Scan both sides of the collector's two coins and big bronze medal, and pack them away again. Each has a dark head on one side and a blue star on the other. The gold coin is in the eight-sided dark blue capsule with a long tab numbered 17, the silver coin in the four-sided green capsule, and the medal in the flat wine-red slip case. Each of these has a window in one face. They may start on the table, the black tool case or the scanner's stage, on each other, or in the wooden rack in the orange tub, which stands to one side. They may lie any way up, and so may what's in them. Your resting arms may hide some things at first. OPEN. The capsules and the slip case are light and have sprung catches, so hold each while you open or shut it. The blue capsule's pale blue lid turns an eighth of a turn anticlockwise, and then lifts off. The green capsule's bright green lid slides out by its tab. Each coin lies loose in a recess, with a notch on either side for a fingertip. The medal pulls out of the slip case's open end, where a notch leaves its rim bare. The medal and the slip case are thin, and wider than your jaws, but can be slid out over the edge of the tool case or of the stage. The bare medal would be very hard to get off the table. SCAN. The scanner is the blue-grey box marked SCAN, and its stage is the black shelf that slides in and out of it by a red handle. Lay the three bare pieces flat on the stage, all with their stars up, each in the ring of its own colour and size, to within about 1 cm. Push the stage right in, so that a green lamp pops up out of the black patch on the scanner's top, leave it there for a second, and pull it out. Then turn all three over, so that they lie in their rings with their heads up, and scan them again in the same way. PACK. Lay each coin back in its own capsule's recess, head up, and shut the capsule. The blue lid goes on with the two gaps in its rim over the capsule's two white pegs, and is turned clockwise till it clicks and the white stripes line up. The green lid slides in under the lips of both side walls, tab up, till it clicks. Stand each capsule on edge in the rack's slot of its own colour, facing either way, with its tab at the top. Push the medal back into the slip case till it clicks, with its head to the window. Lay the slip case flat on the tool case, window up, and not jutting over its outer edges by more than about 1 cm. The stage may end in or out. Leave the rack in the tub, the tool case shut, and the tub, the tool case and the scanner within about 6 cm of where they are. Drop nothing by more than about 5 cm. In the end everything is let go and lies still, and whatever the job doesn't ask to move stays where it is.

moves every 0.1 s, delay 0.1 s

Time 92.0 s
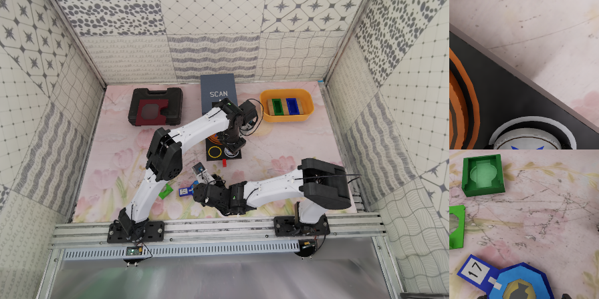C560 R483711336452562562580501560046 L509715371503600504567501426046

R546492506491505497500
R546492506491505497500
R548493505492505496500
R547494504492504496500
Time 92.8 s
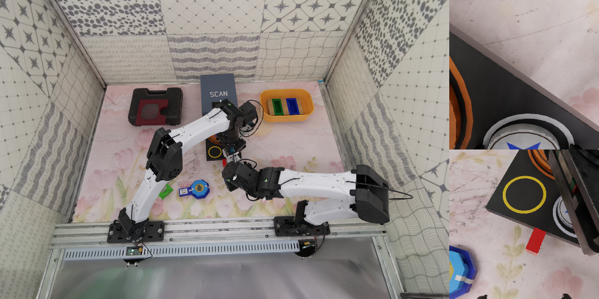C560 R510704345464570561588504547046 L508715370503600502566500425058

R547497501491502494500 L498477502502498499500
R546497501492502495500 L497469501502498499500
R545496500492501495500 L493468498502493498500
R545496499491501495500 L487475492502488498500
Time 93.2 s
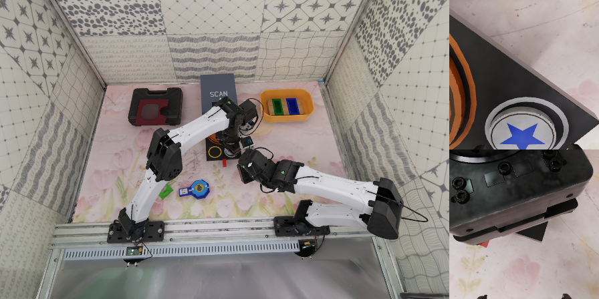C560 R526702349473576559592504538046 L507710369502600502569500428058

R543495499491500495500 L482481488501484499500
R541493499491500496500 L482483487501482499500
R539488500492499497500 L485484489503481498500
R536485500493499498500 L486487490503481498500
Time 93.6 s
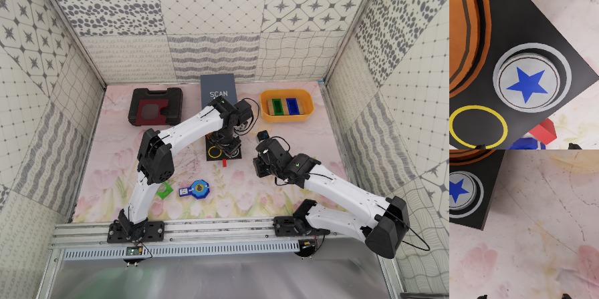C560 R541701353482582555595501530046 L500706362500600500580500440058

R536484500494498498500 L485489490503481497505
R535485499494497499500 L486488491503481497505
R534486500494497499500 L486489491503481497500
R533485500494497499500 L487491492503480497505
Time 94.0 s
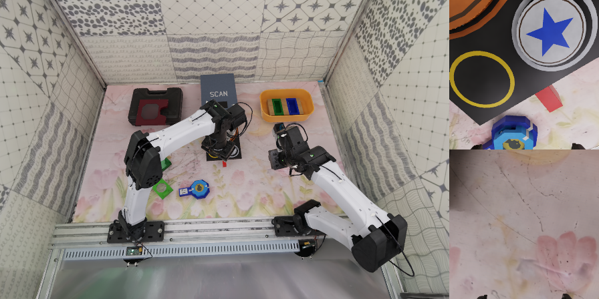C560 R556698356489585551597499522046 L494704356499600499589500455063

R532484501494497499500 L486493490503480497505
R531485501494497499500 L486495490503481497500
R516489498496495500500 L484496488503478497505
R502492495498493501500 L481498486503476497505
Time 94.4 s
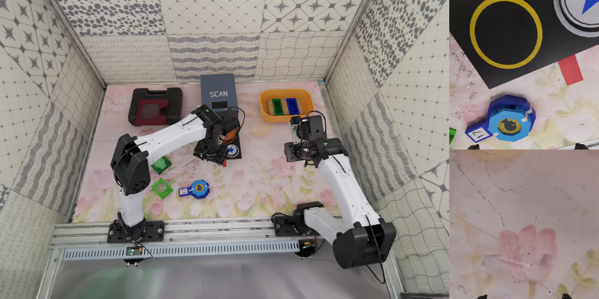C560 R567696359494589546598497518046 L487704350499600498596501472069

R492494493499492502500 L478501484503473497507
R492493495500494503500 L478503483503472497505
R493492496501496503500 L488501491503479497500
R494492497501497503500 L491502494503481497500
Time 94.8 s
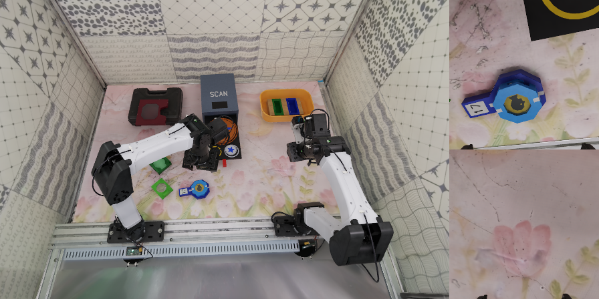C560 R566696358492589545597498522046 L479705343499600498600501495074

R495492498501498503500 L492503495503482498500
R497494498 L489505492502483498500
R498496498 L493501496503487498500
R499498499 L498503501503490498500
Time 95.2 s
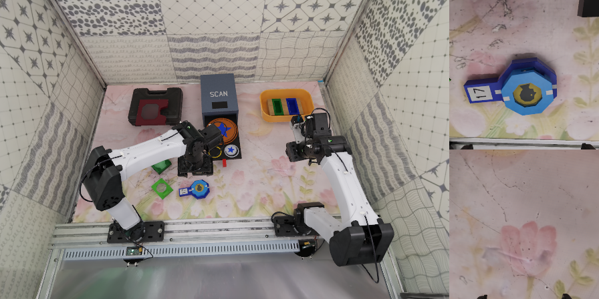C560 R565694358489589545597500524046 L475707339499600498600501508074

L500506503503493498500
L500509503503495499500
L500508503503496498500
L501506504503496498500
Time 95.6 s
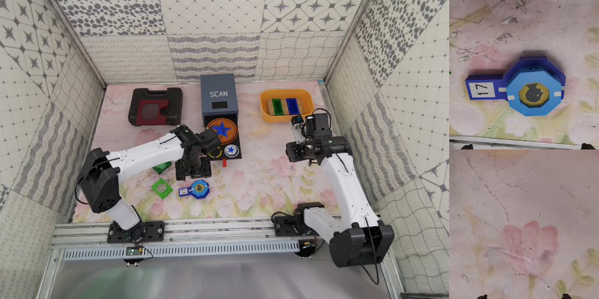C560 R565694357489589545597500524046 L474710338499600497599502514074

L501505504503496498500
L501506504503497498500
L502504505503497498500
L503501505503498498500
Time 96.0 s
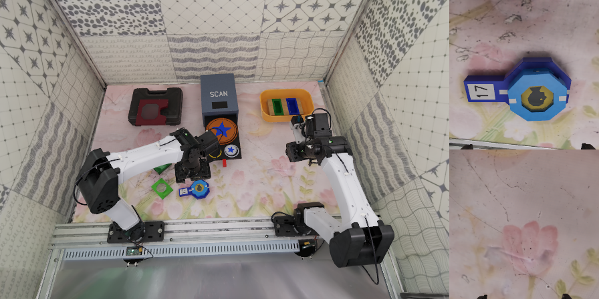C560 R565694357489589545597500524046 L473712337499600497599502517074

L504498506503499498500
L503498506503499498500
L502498505503500498500
L502498505503500499500
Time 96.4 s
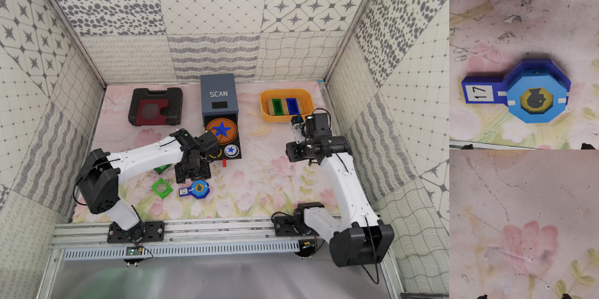C560 R565694357489589545597500524046 L474712337500600498598500518074

L501498505
L500499504
L500499504
L500499503
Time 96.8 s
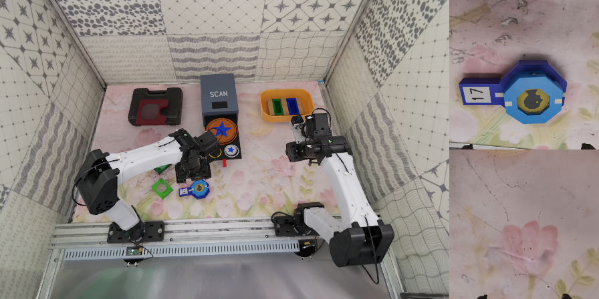C560 R565694357489589545597500524046 L474712338501600499598499518074

L500499502
L500499502
hold
hold
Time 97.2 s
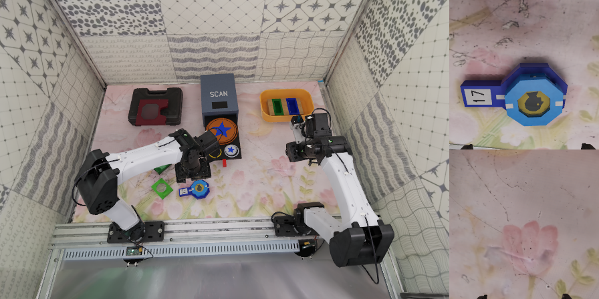C560 R565694357489589545597500524046 L474712338500600500598500518074

hold
L503514498499500500500
L506528495499500501500
L505529495
L504535493498499503500
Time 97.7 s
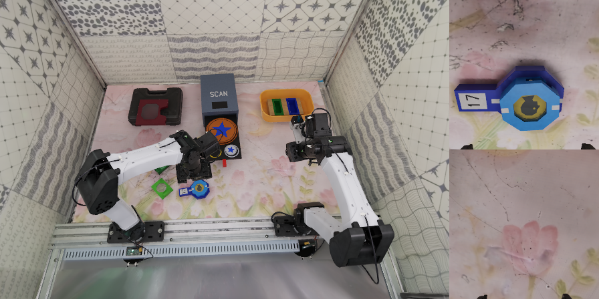C560 R565694357489589545597500524046 L475716338500600501599499517074

L505534495
L504531494
L502527495
L501523497
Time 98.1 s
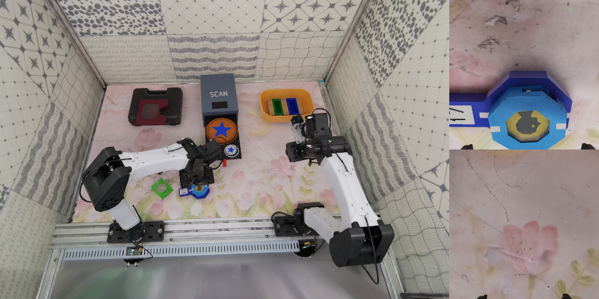C560 R565694358489589545597500524046 L476724337500600501598500518074

L499523498
L498523497
L497519497
L497517497
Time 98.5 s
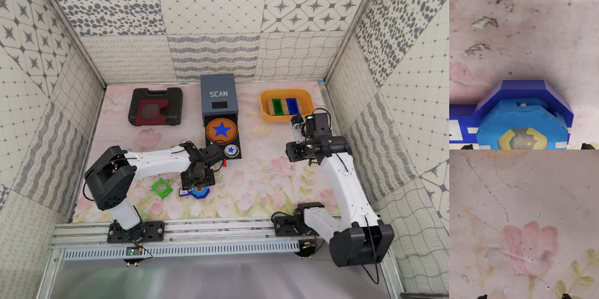C560 R565694358489589545597500524046 L477727337501600501598499518074

L497517497
L495519496498500502500
L495517495498500503500
L495514495498500503500
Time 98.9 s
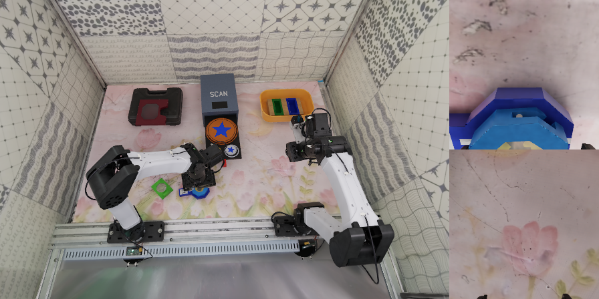C560 R565694358489589545597500524046 L477730337501600501598498518074

L496511496498500503500
L496508496498500502500
L496505496499500501500
L496504496
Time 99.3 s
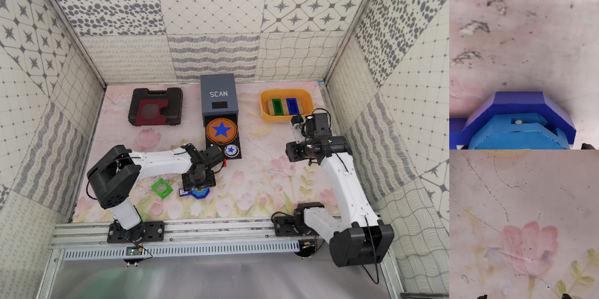C560 R565694358489589545597500524046 L477730337501600501598499518074

L497503497
L497502497
L498502497
L497502497
L497502497
L498501497
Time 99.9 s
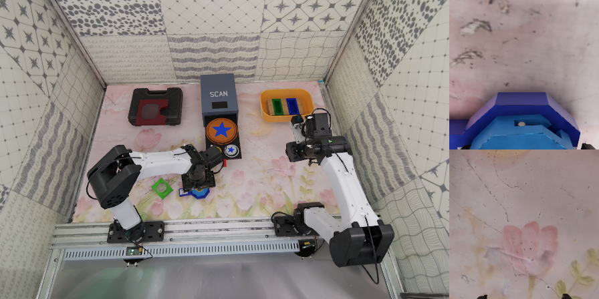C560 R565694358489589545597500524046 L477731337501600501598499518074

L499500498
hold
L500500500499500500478
L500500500499500500478
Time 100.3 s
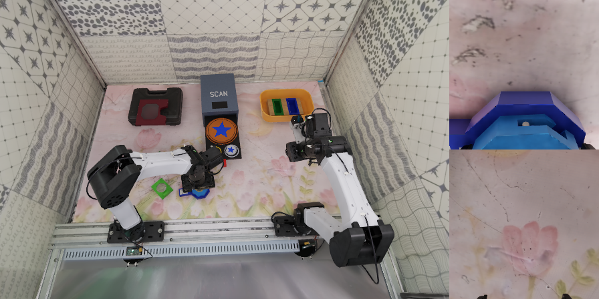C560 R565694358489589545597500524046 L477731336501600501598499518065

L500500500500500500487
L500500499500500500490
L500500500499500500490
L500500500500500500490
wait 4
L501484499
L502469499500501500490
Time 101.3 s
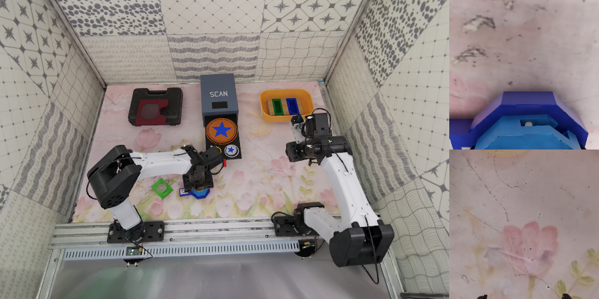C560 R565694358489589545597500524046 L476730336500600500598500518063

L504463499500509500490
L508463499501517499490
L509469498500524499490
L508474496500528500490
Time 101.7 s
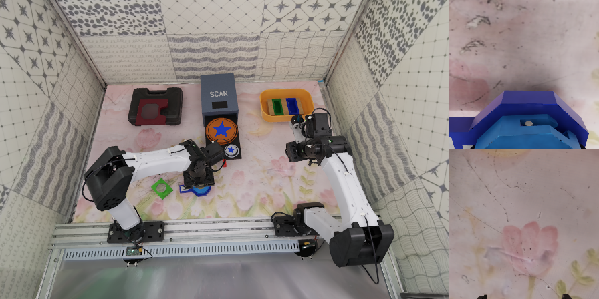C560 R565694358489589545597500524046 L478722336500600501600500507063

L509474497500529500490
L510474497500530500490
L511474498500530500490
L511475498500531500490
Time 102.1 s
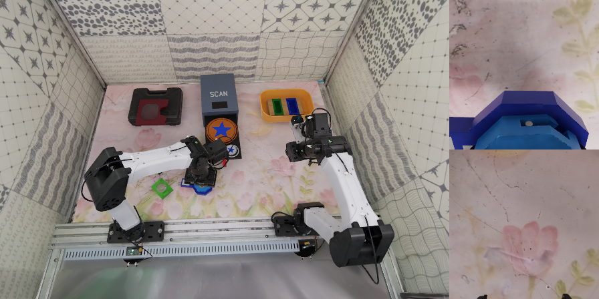C560 R565694358489589545597500524046 L482714335501600501597499477063

L511477497500531501490
L510479497500531501490
L510480497500531501490
L510480497500530502490
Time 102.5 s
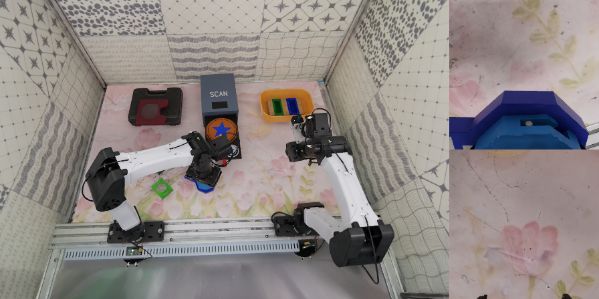C560 R565694358489589545597500524046 L485709335501600501589499454063

L511480497500530501490
L512480498500531501490
L511481498500531501490
L511482498500531502490
